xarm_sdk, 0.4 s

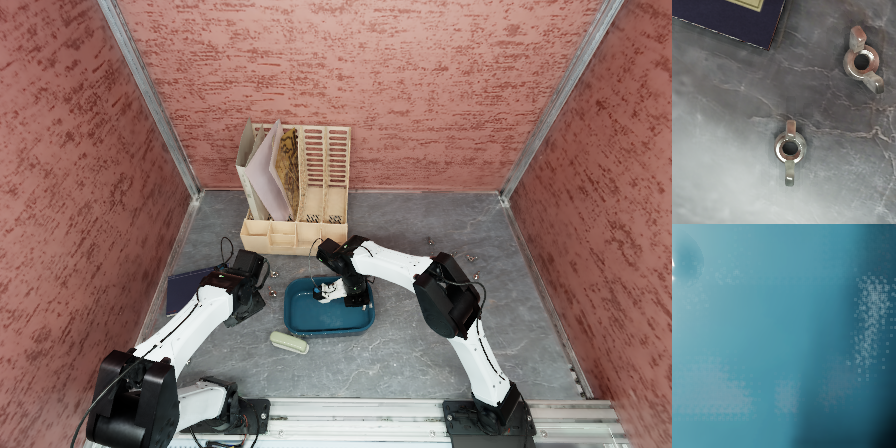R 290 -11 20, 1 -13 -99, 100 9 0, 9. L 233 293 82, 27 19 -94, 58 -82 -1, 34. Camera -135 51 896, 63 0 -78, 1 -100 0
right.set_servo_cartesian([290.5, -10.6, 20.4, 179.9, 7.3, 94.9])
right.set_gripper_position(83)
left.set_servo_cartesian([232.6, 293.3, 82.2, -179.6, -19.2, 35.1])
left.set_gripper_position(326)

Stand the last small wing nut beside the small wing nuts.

right.set_servo_cartesian([287.8, 6.4, 35.0, 180.7, 8.0, 94.4])
right.set_gripper_position(55)
left.set_servo_cartesian([232.5, 292.6, 81.3, -179.7, -18.9, 35.0])
